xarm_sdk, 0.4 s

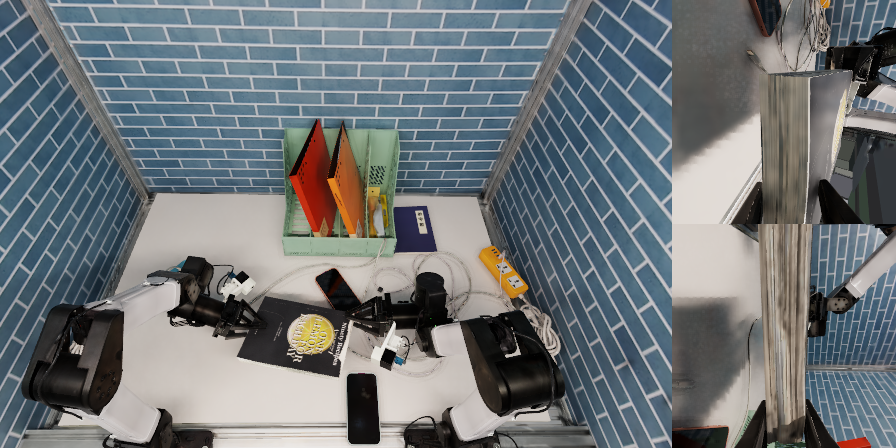R 238 -94 139, 1 100 -9, 5 9 99, 23. L 223 117 123, -15 -90 -40, -2 -40 92, 36. Camera -115 -45 905, 63 -2 -77, -1 -100 1
right.set_servo_cartesian([238.2, -94.1, 139.3, 95.2, -2.6, 179.1])
right.set_gripper_position(214)
left.set_servo_cartesian([223.0, 117.1, 122.7, 113.6, 2.4, -8.7])
left.set_gripper_position(340)

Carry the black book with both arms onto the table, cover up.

right.set_servo_cartesian([232.8, -51.7, 107.3, 97.2, -1.0, 185.7])
right.set_gripper_position(0)
left.set_servo_cartesian([191.4, 154.3, 84.7, 112.1, -0.8, -1.0])
left.set_gripper_position(289)
